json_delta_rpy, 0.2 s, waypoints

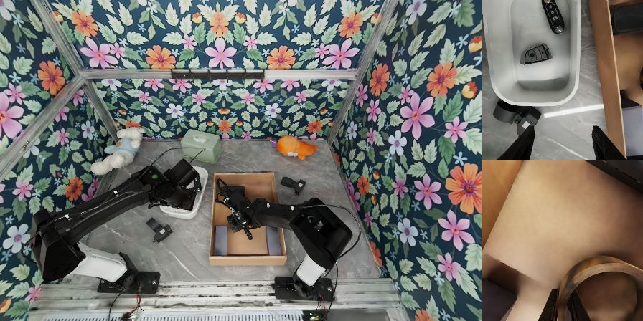R 231 -64 21, 29 23 -93, 52 -85 -4, 13. L 235 129 165, 32 -5 -95, -15 -99 0, 59. Camera -157 -83 882, 64 1 -77, 3 -100 1

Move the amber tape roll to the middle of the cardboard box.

{"right": {"position": {"x": 0.0, "y": 0.0, "z": 4.0}, "rotation": {"roll": 0.0, "pitch": 0.5, "yaw": 0.0}, "grip": 0.33}, "left": {"position": {"x": 10.6, "y": -19.7, "z": 30.0}, "rotation": {"roll": 3.4, "pitch": 0.3, "yaw": -11.0}, "grip": 0.68}}
